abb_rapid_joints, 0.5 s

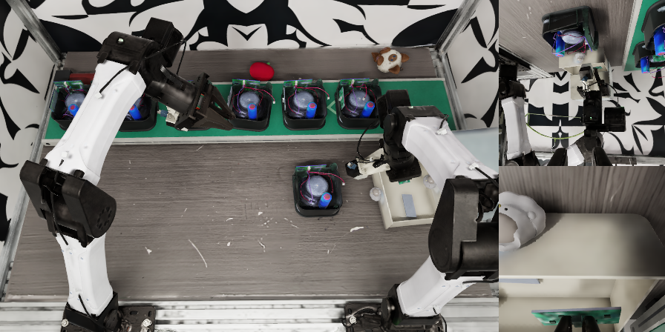R joints 1 103 71 -56 20 -95, 325 -360 71, 2 -34 -94, 100 8 0, 6. L joints -19 123 127 -85 52 -100, 364 35 250, -18 -78 -61, 97 -23 2, 17. Camera -17 -20 881, 41 2 -91, -1 -100 -2
T_ROB_R: MoveAbsJ [1.0,102.8,70.6,-56.1,19.9,-94.6], vmax, fine, tool0;
T_ROB_R: g_MoveTo 5.9;
T_ROB_L: MoveAbsJ [-19.2,122.7,126.6,-84.7,52.1,-99.6], vmax, fine, tool0;
T_ROB_L: g_MoveTo 16.6;

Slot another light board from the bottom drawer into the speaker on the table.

T_ROB_R: MoveAbsJ [13.5,89.0,66.1,-57.7,22.1,-75.2], vmax, fine, tool0;
T_ROB_R: g_MoveTo 0.4;
T_ROB_L: MoveAbsJ [-19.3,122.2,125.7,-83.7,52.2,-101.3], vmax, fine, tool0;
T_ROB_L: g_MoveTo 17.3;
